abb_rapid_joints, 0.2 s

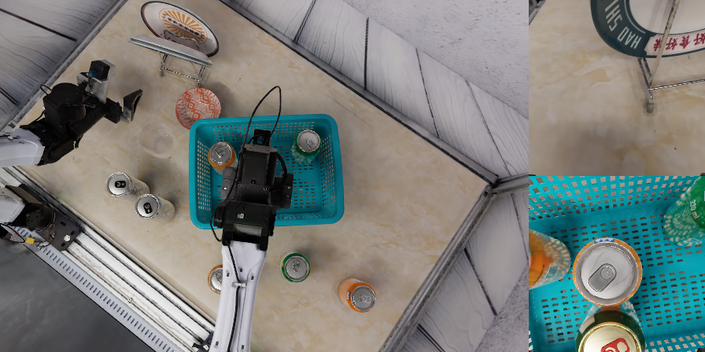R joints 29 102 92 -54 0 -1, 380 -96 183, 38 21 -90, 49 -87 0, 84. L joints 2 87 24 34 -6 0, 382 336 85, 87 13 -48, 11 -99 -6, 88. Camera 277 -188 960, 15 11 -98, 59 -81 0
T_ROB_R: MoveAbsJ [29.4,102.4,91.9,-54.2,-0.3,-0.5], vmax, fine, tool0;
T_ROB_R: g_MoveTo 84.3;
T_ROB_L: MoveAbsJ [1.7,86.9,24.0,33.6,-6.3,0.1], vmax, fine, tool0;
T_ROB_L: g_MoveTo 88.2;

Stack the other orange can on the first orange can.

T_ROB_R: MoveAbsJ [30.3,104.7,93.3,-54.0,0.1,-0.5], vmax, fine, tool0;
T_ROB_R: g_MoveTo 85.2;
